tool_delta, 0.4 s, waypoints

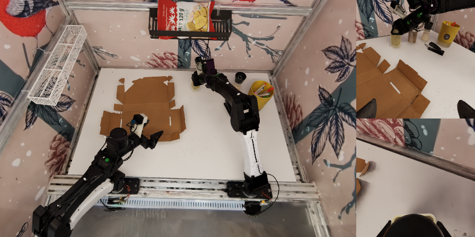R 118 846 762, -29 67 68, 93 3 37, 45. L -98 745 381, 69 23 69, 73 -18 -66, 90. Camera 929, 1 87 50, 100 -1 0

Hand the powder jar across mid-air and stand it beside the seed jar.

R501516497494500501535 L500500500500500500501
